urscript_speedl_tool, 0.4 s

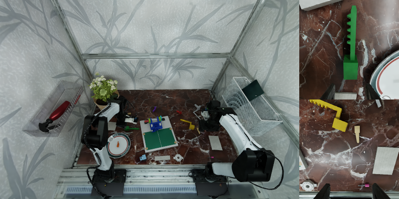R 357 749 370, 0 99 13, 100 0 0, 59. L -192 833 451, 8 100 -1, -4 -1 -100, 43. Camera 902, 0 77 64, 100 1 0

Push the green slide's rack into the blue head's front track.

speedl(in_tool([0.000, 0.000, 0.000, 0.00, 0.00, 0.00]), a=5) # right
rq_move(93) # right
speedl(in_tool([0.002, 0.001, 0.003, 0.00, 0.00, -0.01]), a=5) # left
rq_move(136) # left
